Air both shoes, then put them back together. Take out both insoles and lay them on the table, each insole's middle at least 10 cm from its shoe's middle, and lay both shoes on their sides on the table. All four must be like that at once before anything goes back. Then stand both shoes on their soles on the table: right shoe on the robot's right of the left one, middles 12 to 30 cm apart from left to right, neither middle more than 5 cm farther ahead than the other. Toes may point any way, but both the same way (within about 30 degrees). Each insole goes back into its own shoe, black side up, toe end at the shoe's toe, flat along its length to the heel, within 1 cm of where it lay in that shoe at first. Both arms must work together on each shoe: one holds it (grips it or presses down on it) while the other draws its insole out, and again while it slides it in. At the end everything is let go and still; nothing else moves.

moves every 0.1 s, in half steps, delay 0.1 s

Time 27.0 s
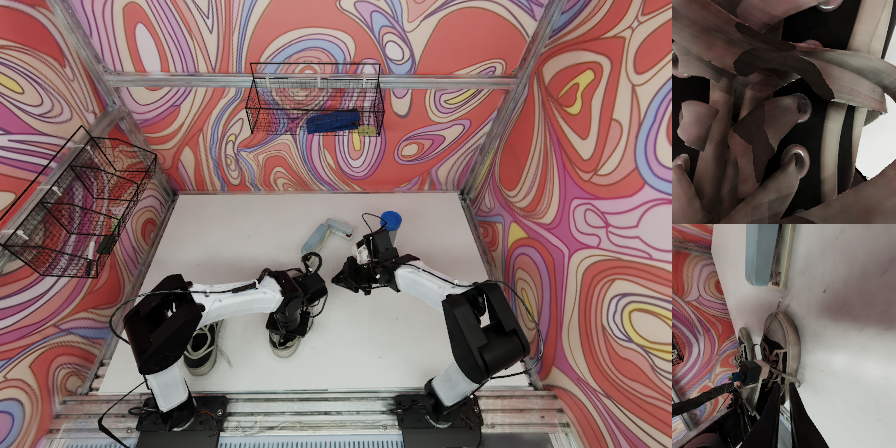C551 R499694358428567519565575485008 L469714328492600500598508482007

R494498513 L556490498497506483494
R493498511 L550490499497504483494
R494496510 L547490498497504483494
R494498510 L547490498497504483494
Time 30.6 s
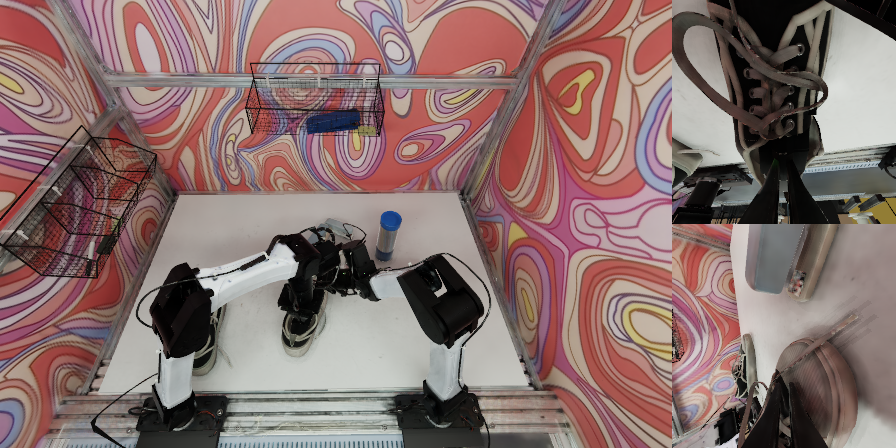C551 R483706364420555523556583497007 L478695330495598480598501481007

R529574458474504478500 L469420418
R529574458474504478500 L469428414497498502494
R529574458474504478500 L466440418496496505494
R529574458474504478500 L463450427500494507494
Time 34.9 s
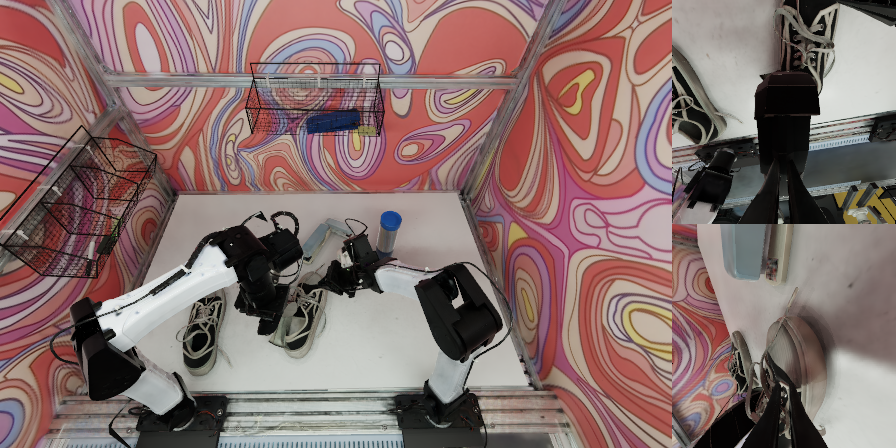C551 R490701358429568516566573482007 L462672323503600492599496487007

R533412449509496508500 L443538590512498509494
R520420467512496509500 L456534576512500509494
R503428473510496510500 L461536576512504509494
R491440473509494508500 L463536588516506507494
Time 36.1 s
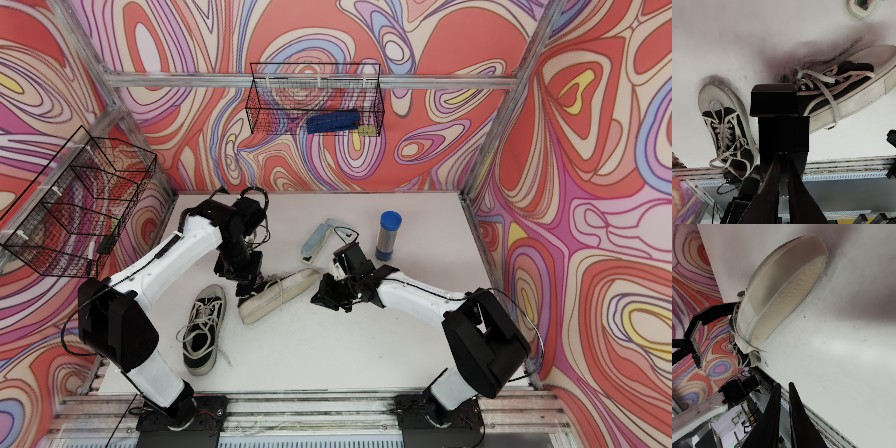C551 R484693342430570508569571487007 L442680350499600498600500494007

R399446512514494517500 L459524602516500500494
R421446515514496517500 L467522586516500500494
R423444519514498517500 L463524588516500504494
R416444518513498515500 L457528594516500504494
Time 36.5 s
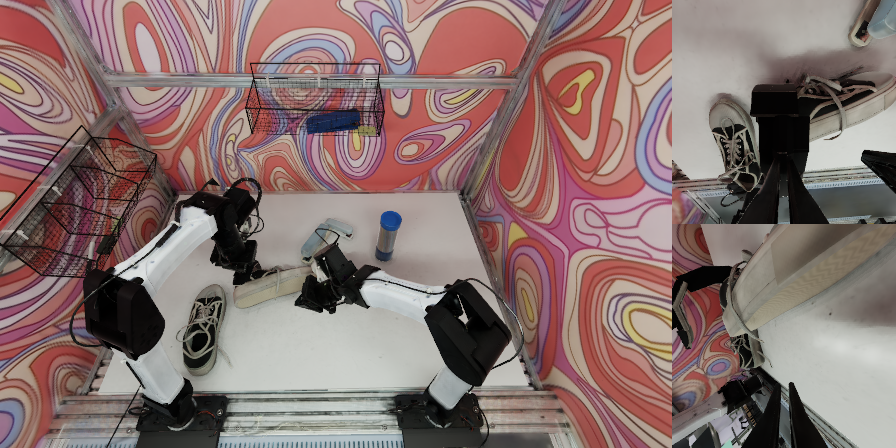C551 R474693341429570506570571490007 L438680360502600501600498496007

R396442512513494518500 L448532606516498507494
R416444511513496518500 L465522580513502502494
R421444511510496517500 L477512573512506497494
R416444514510496517500 L477510576513506495494
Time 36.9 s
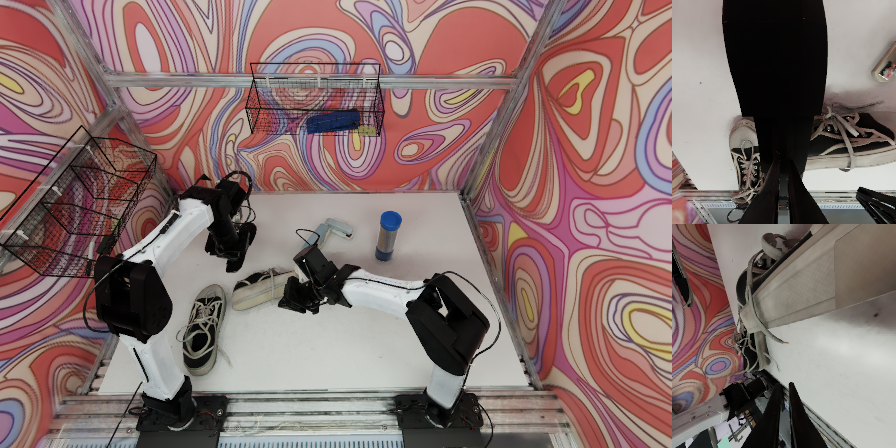C551 R463693340429570503570571493007 L429685371497600505600503501007

R397444509510494517500 L471514590513504495494
R421448504509494516500 L475518570510504497494
R423450503509496516500 L477518569510504497494
R420448505508496514500 L476516574511504496494
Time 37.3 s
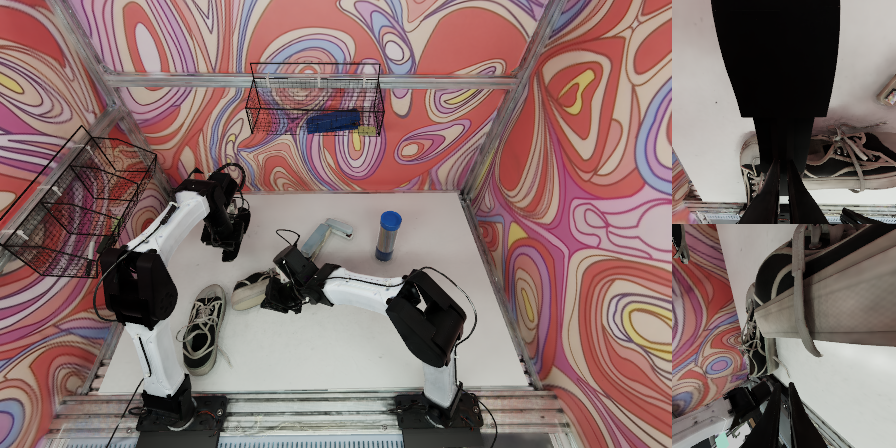C551 R451693339428569501569572497007 L423687381497600508600503503007

R401448504508494514500 L470516589513504495494
R425450502506494515500 L476516567509504495494
R428452500505494513500 L474518568509504495494
R424454500504494511500 L477516573510504494494
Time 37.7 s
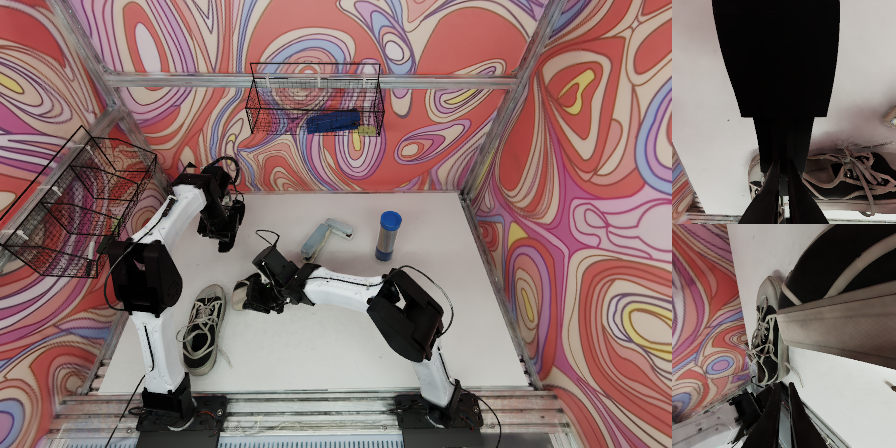C551 R440693338427568499568573501007 L417688391496599511600503505007

R402450499505492513500 L469518587510504494494
R425454495504494514500 L466540582509502495494
R459456496503498512500 L469560571506502494494
R484456505502502511500 L485558550503506494494
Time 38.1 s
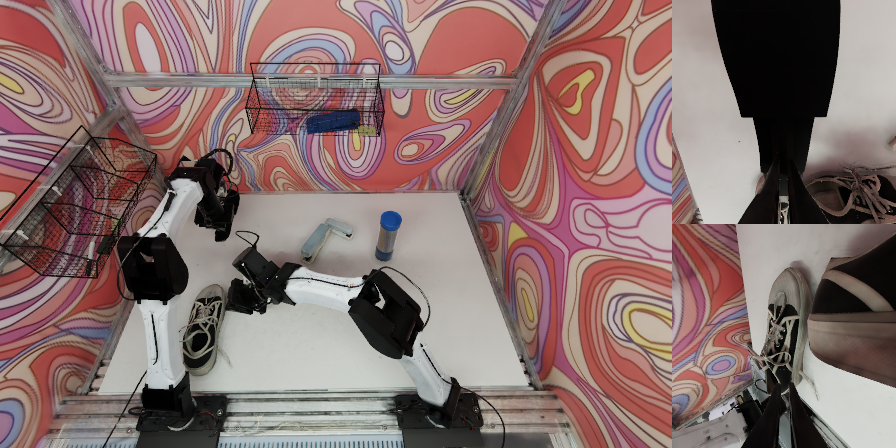C551 R429693336427568496568573504007 L411692402496599514600503508007

R487452510503502512500 L498564540505508493494
R486450512505502513500 L506562534508508493494
R485450513505502513500 L510566529508508493494
R485450511505500513500 L510566525508506493494
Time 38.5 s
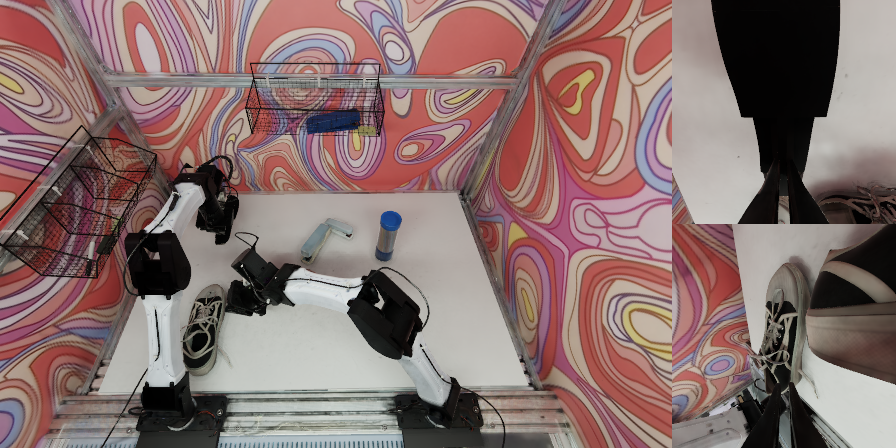C551 R429692336427568496568573503007 L409701404496599513600504508007

R487454510504500511500 L510554525508506493494
R491466505503500510500 L510548525508506493494
R497476502504500507500 L511542524508506493494
R498480501 L511544519505506493494
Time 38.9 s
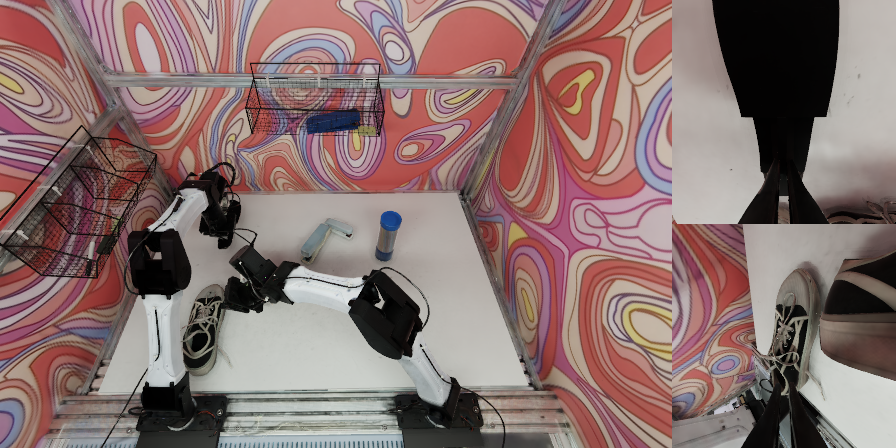C551 R427689337425566497566575504007 L409706405496599514600503508007

R500482500 L511544515505506493494
R500486500 L511544515503506494494
R502494499 L510542513503506494494
R502504499 L509538516505506493494
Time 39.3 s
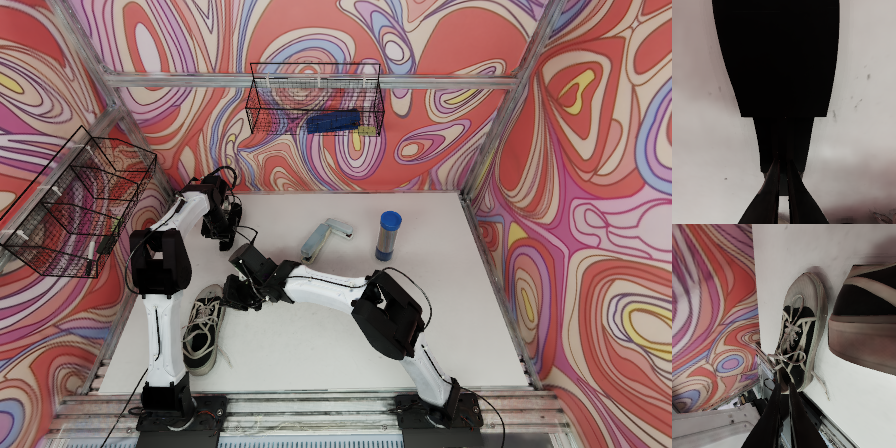C551 R427686338423564498563577505007 L409710406496599514600503508007

R503508498 L510536513505506493494
R503508498 L510532513503506494530
R503508498 L510524513503506494530
R503506498 L510522513503506494522
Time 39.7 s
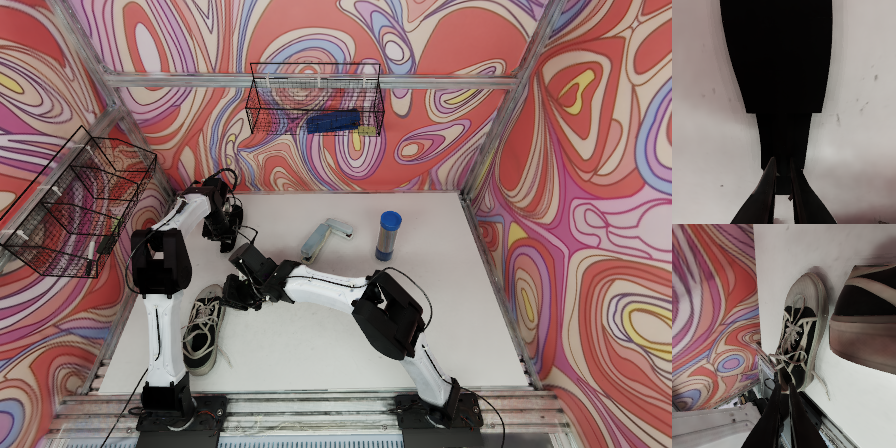C551 R427686337423564498564577505007 L409712406496599514600503508035

R502506499 L510520513503506494500
L510520513503506494500
L508518509503506494500
L507512505501504495500
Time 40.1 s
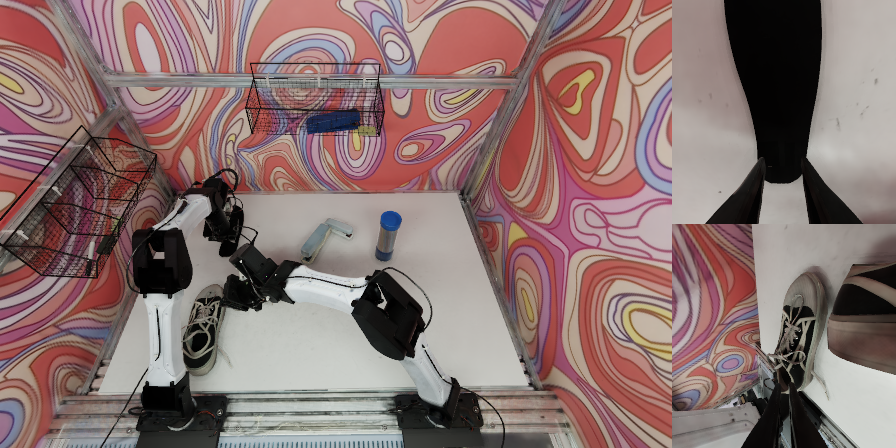C551 R427687337423564498564577505007 L409713407497599515600502506035

L505506501
hold
hold
hold
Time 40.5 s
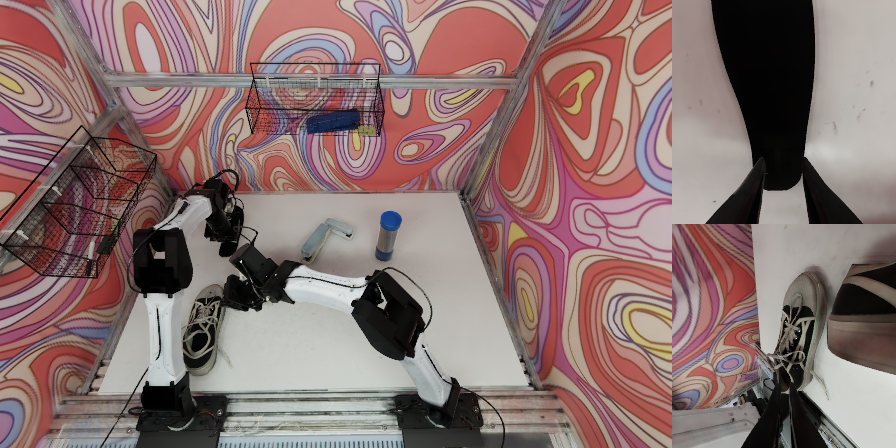C551 R427687337423564498564577505007 L410714408499599516600500505035

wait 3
L499456498500500500500
L499408498503500501500
L498374497505500501500
L499356491509500499500
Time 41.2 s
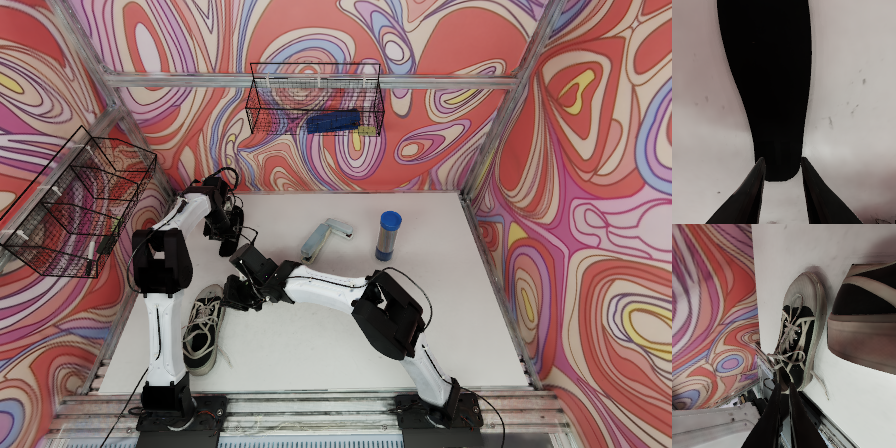C551 R427687337423564498564577505007 L410708408499599516600500505035

L500372463505486501500
L499382443504472500500
L501406426504458500493
L501432414504450500493
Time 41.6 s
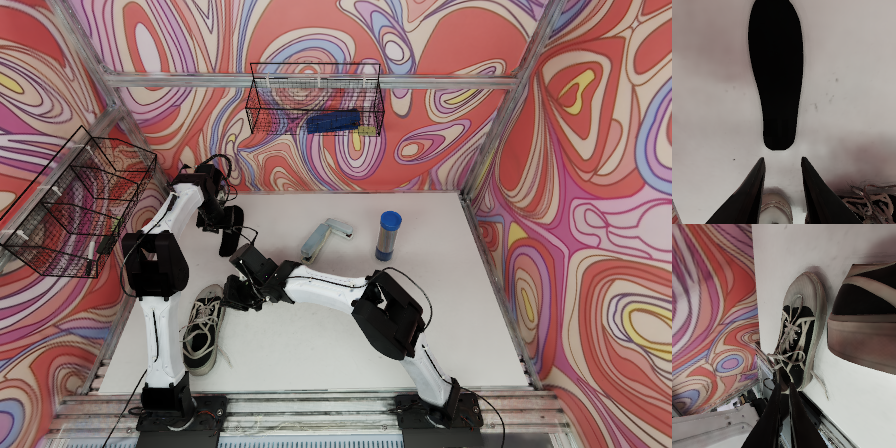C551 R427687337423564498564577505007 L410695402499599516599499513033

L499454410504444502492
L501460418509442504495
L503460429512440505500
L502458432515440505500
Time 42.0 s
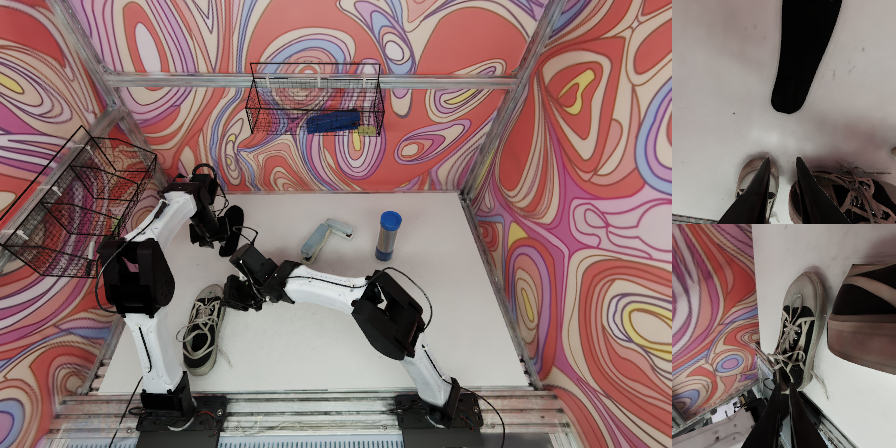C551 R427687337423564498564577505007 L411694385495599509593501538025

L498456432515438505500
L498460428515438505500
L498462425512438505500
L497466423512438505500
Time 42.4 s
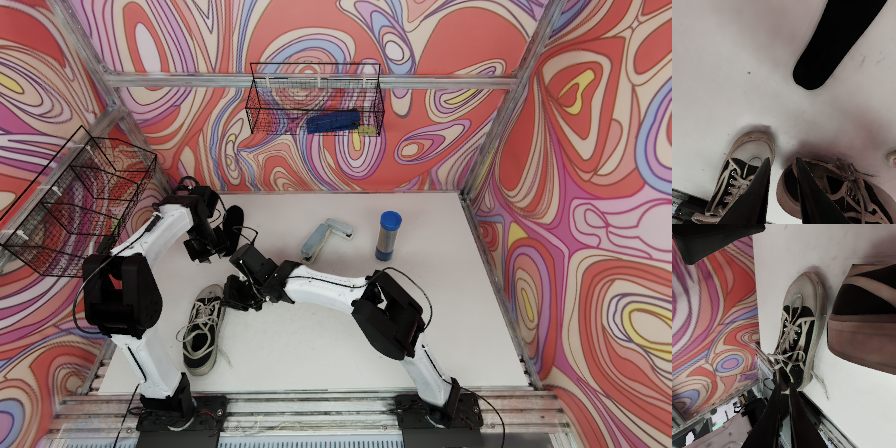C551 R427687337423564498564577505007 L411692372492599508579501562025

L497468423510438506500
L497470419510438506500
L496470417508438507500
L496472412506438506500
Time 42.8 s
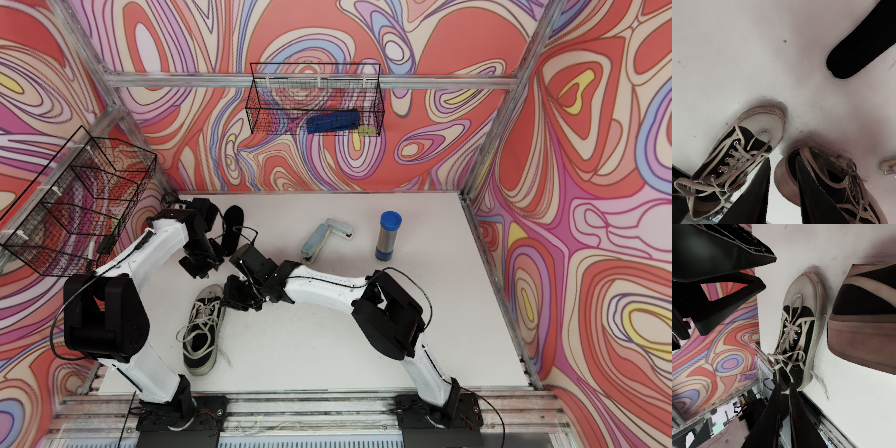C551 R427687337423564498564577505007 L412691360490599507559500581025

L494474409504438507500
L493478405503438505500
L494478402501438506500
L491478401501438506500
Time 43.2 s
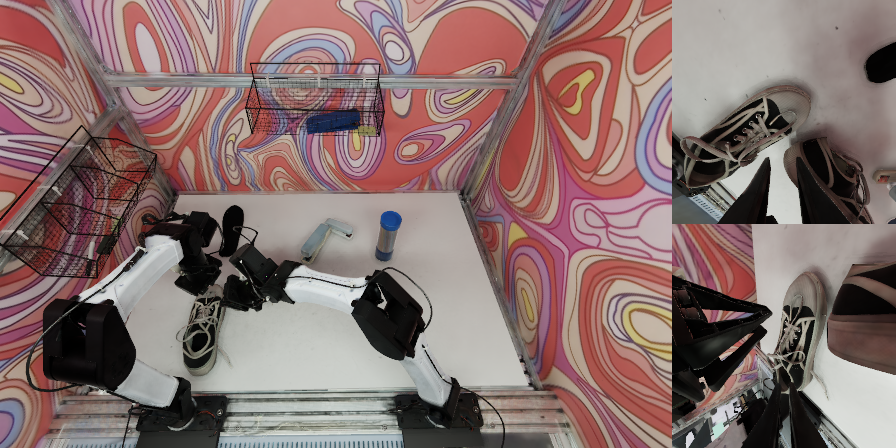C551 R427687337423564498564577505007 L413690347488599504534500594025

L493480407500442507500
L490482414500448507500
L491484424500456507500
L490486446500468507500
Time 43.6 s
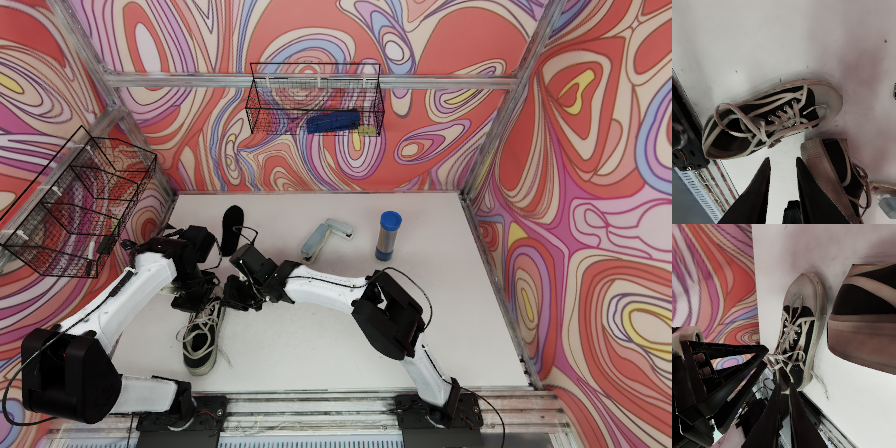C551 R427687337423564498564577505007 L413689335488599501510500599025

L491486452500474507500
L491488457500476507500
L490488455500478507500
L489486458500480507500
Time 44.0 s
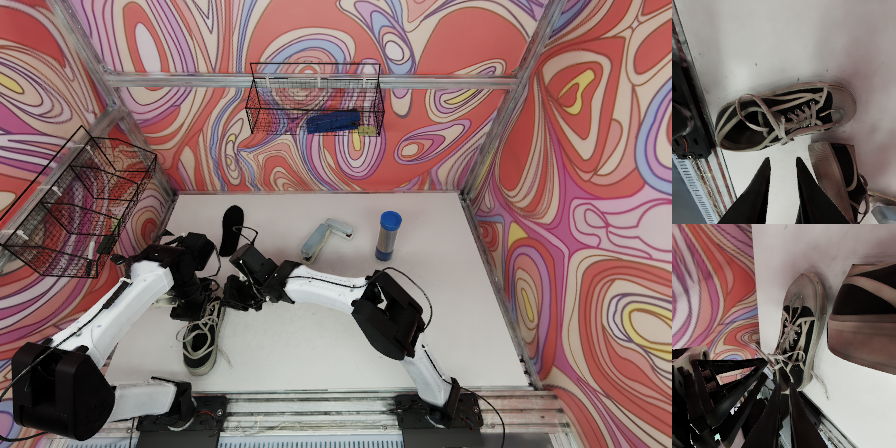C551 R427687337423564498564577505007 L414689331487599500499500600025

L491486461499484505500
L491488461497484506500
L491488461497486506500
L492488463499486505500
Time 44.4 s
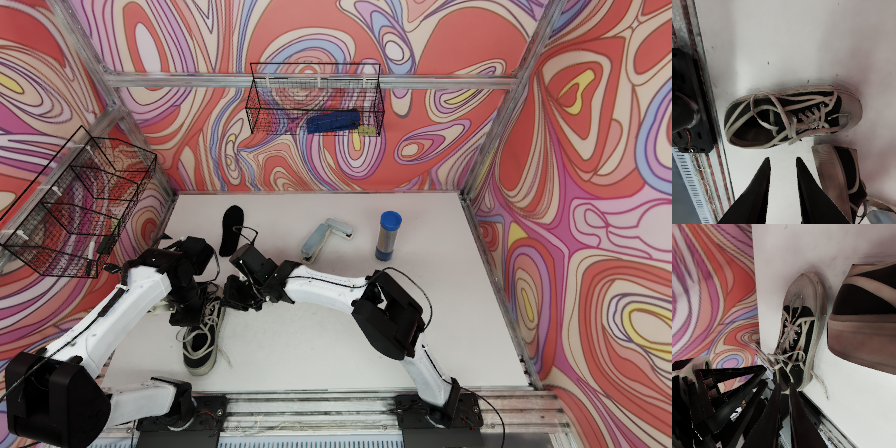C551 R427687337423564498564577505007 L414689328487599499492500600025

L491488468499490505500
L491488473499492505500
L491490477499496505500
L492490479499498505500
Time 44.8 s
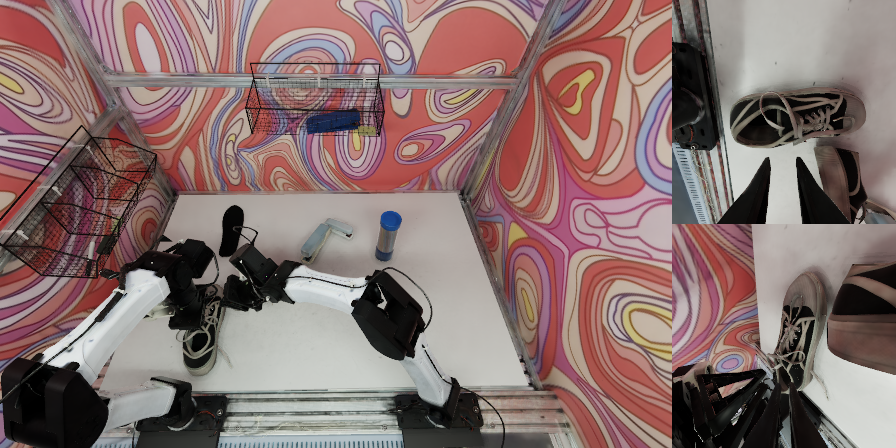C551 R427687337423564498564577505007 L413688326487599498488500599025

L492490479
L492488482
L493490483
L491494489
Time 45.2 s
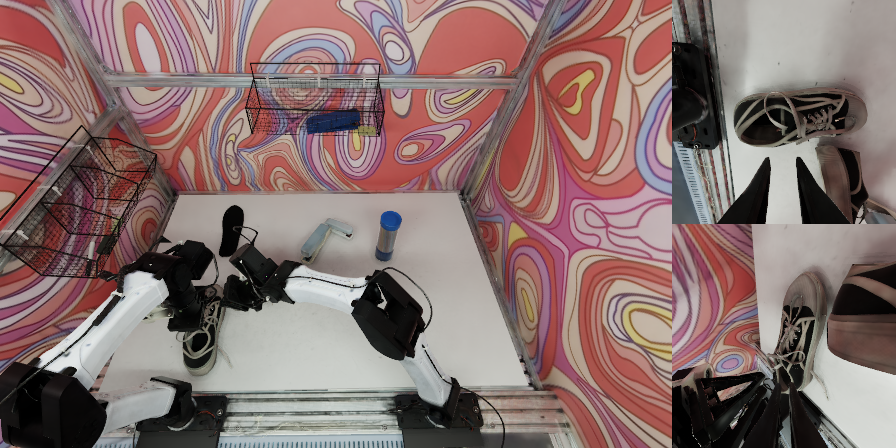C551 R427687337423564498564577505007 L413687324487599498488500599025

L494498494
L496500498
L498500501
hold
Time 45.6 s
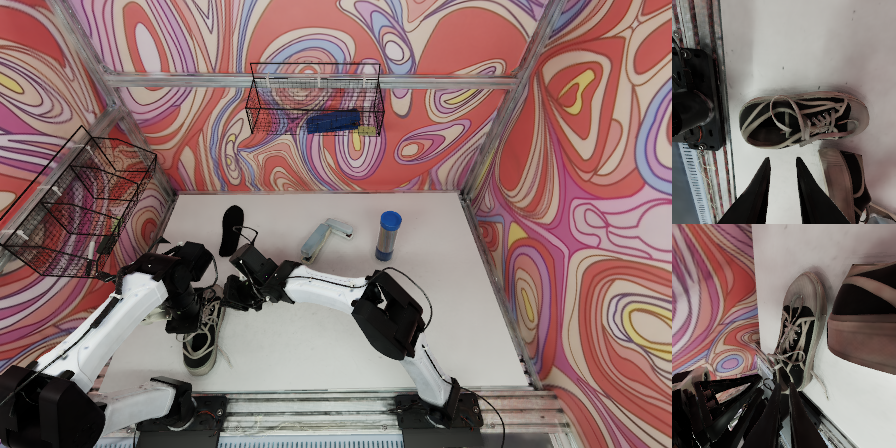C551 R427687337423564498564577505007 L412687323485599497487501599025

hold
hold
R517494509493514492522
R532486519489526485522
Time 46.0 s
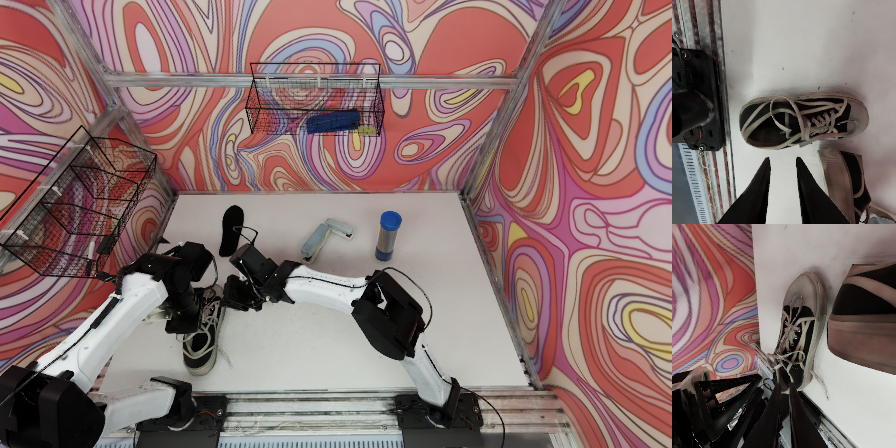C551 R427687337424565498564576505017 L412687323485599498487501599025

R545478527485538478538
R552462535485546478528
R553446541488550479540
R556440541489552481528
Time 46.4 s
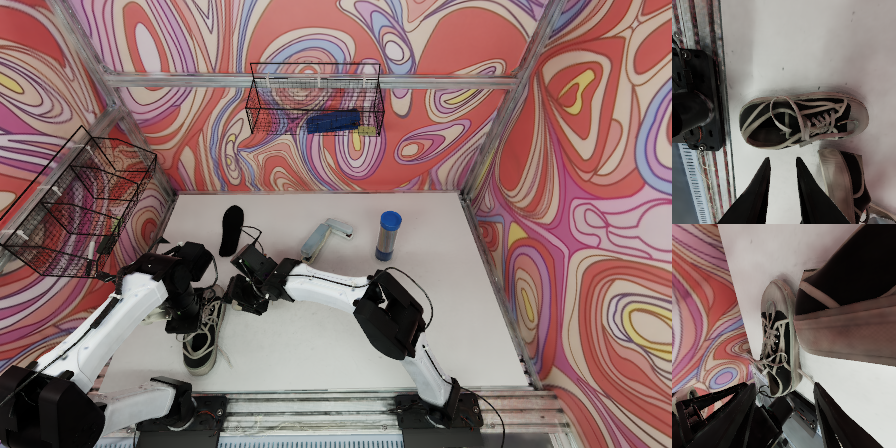C551 R434689340434575505574566487069 L412687323485599498487501599025

R557448539488552479517
R562460536486554476500
R565470537485554474500
R567478536485554474500
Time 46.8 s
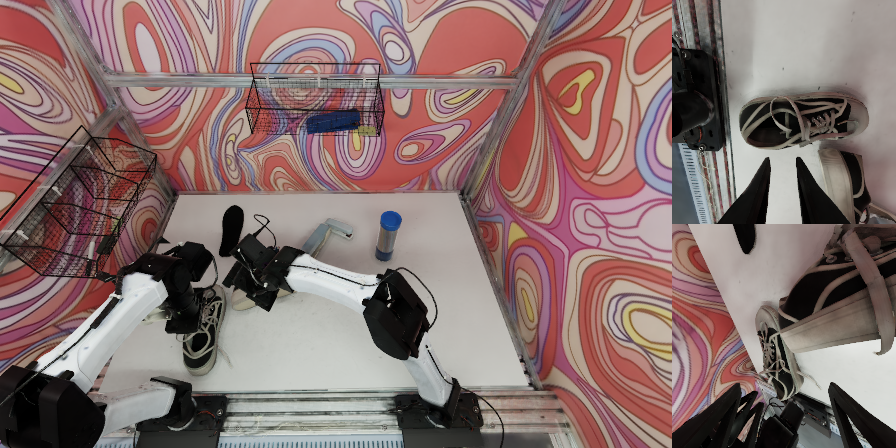C551 R440684345445582514575557467085 L412687323485599497487501599025

R570492534484554472500
R572506533483554471500
R571518531481554467500
R571526531480554465500
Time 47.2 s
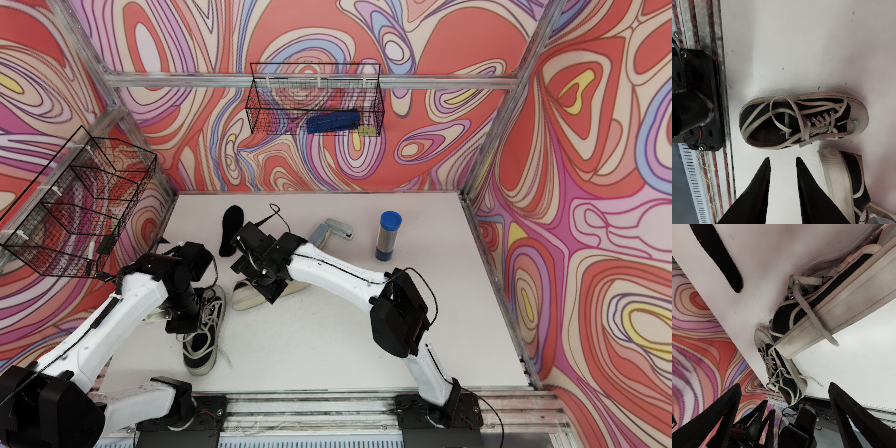C551 R448680350457588521571547447085 L412687324485599498487500599025

R569526527481552467500
R568522521483546471500
R560518516485540474500
R547514510490530478500
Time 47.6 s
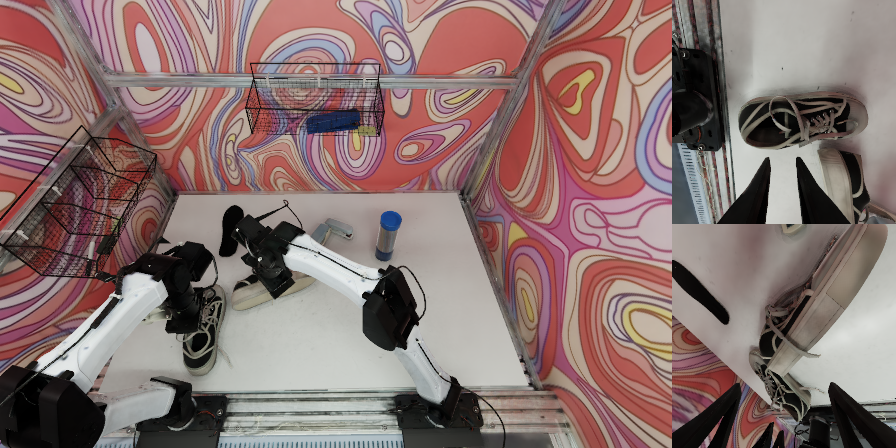C551 R455682354472594521563534430085 L412687324485599498487500599025

R540514509492526482500
R538514506492524482500
R537512509493524483500
R537510511493524483500
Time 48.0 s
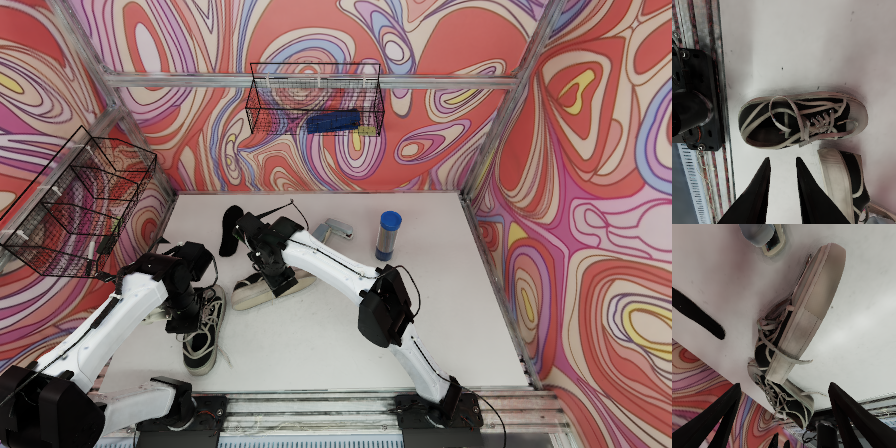C551 R457683355479596520558529424085 L412687324485599498487500599025

R538510510493522483500
R536510510493520483500
R531512505494516485500
R527512503495512487500
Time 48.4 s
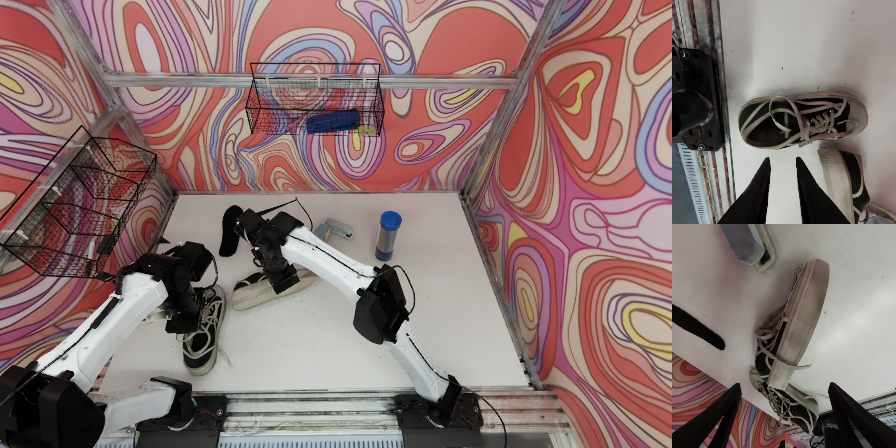C551 R460683357483597519553525419085 L412687324485599498487500599025

R523512500496510489500
R520508502497508490500
R516508504499508491500
R516508504500508493500
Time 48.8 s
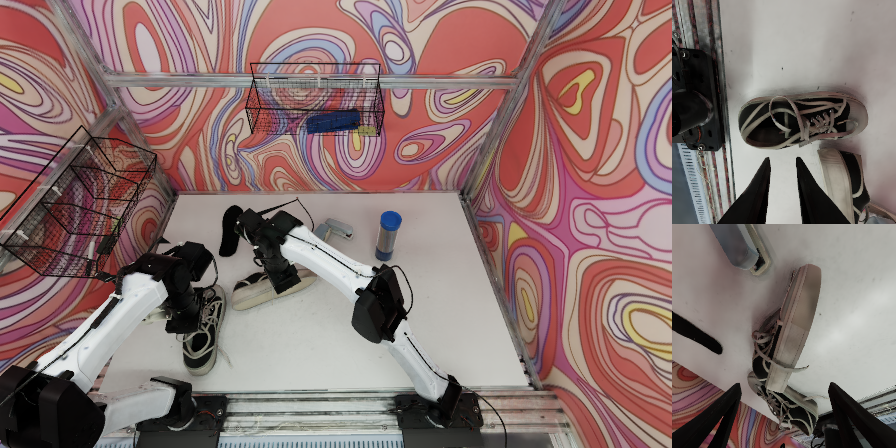C551 R461683357485597518552523418085 L412687324485599498487500599025

R515508503499506494500
R512506500500504496500
R509506499
R503506498
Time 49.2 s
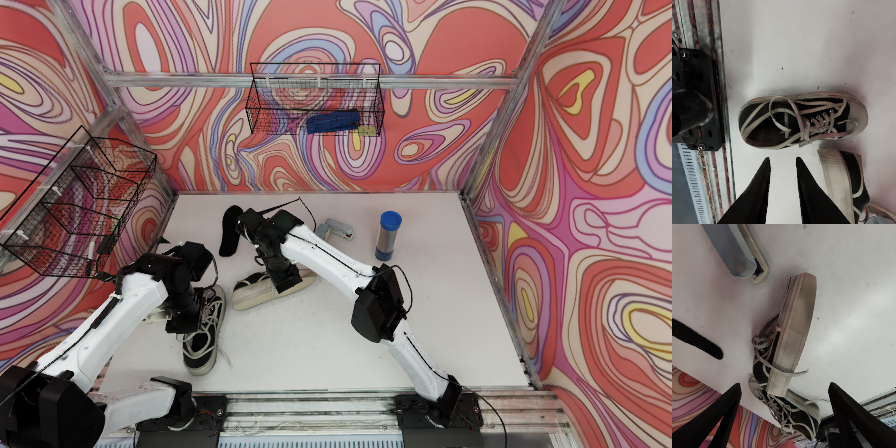C551 R462683358488597519550522417085 L412687324485599498487500599025

R501504497
hold
hold
R497498499
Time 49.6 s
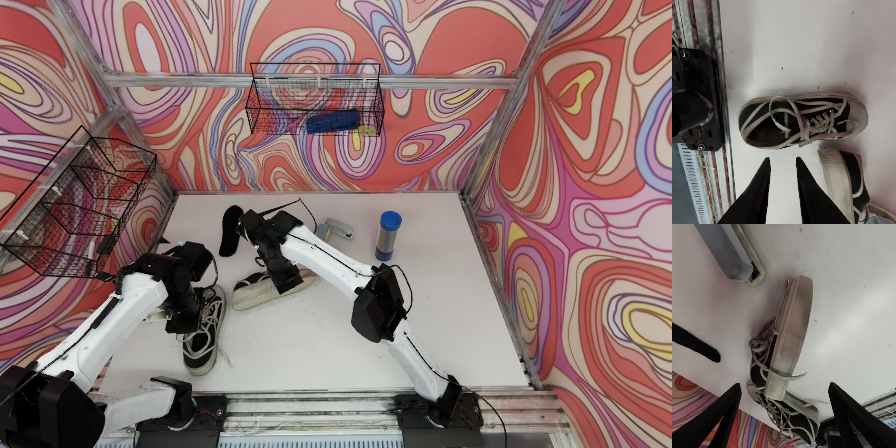C551 R463684357490598518551521416085 L412687324485599498487500599025

R497496499
R497496499
R496494500
R496494500
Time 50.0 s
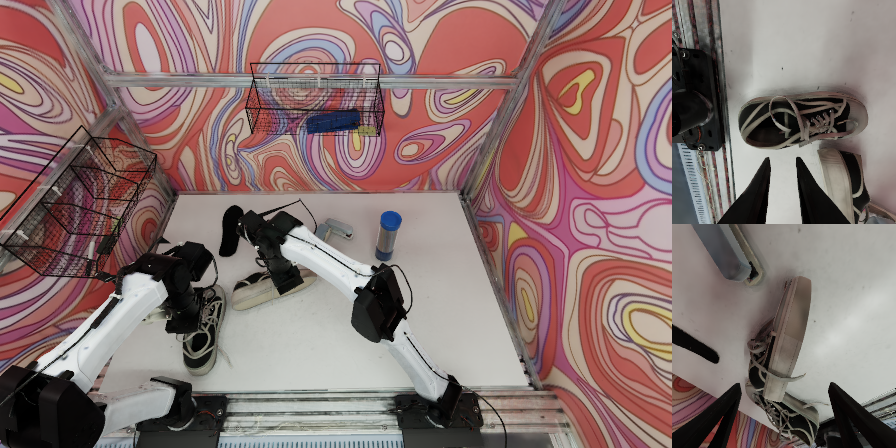C551 R463685357490598518551521416085 L412687324485599498487500599025

R497492502
R497494502
R497494502
R498494501
R498494501
R498494501
R499494498
R504516511497502499500
R508536521495502499500
R509546523492502498500
